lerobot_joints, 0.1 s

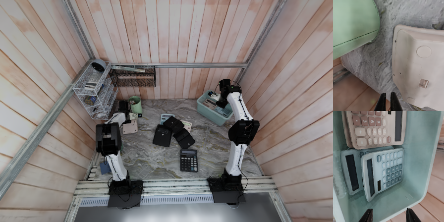R joints -2 123 128 -71 18 -52, 497 -373 208, 37 -31 -87, 62 -62 49, 38. L joints 5 112 78 -22 -6 88, 484 367 75, 53 17 -83, -83 -10 -55, 4. Camera -120 66 893, 63 -2 -78, -3 -100 0
{"right_j1.pos": -1.5, "right_j2.pos": 122.9, "right_j3.pos": 127.6, "right_j4.pos": -70.6, "right_j5.pos": 18.1, "right_j6.pos": -51.9, "right_grip.pos": 44, "left_j1.pos": 5.3, "left_j2.pos": 112.4, "left_j3.pos": 77.9, "left_j4.pos": -22.3, "left_j5.pos": -6.2, "left_j6.pos": 88.3, "left_grip.pos": 5}

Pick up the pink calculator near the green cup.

{"right_j1.pos": -1.6, "right_j2.pos": 122.3, "right_j3.pos": 127.4, "right_j4.pos": -70.5, "right_j5.pos": 17.6, "right_j6.pos": -52.0, "right_grip.pos": 44, "left_j1.pos": 5.3, "left_j2.pos": 112.4, "left_j3.pos": 77.9, "left_j4.pos": -22.8, "left_j5.pos": -6.3, "left_j6.pos": 88.4, "left_grip.pos": 4}
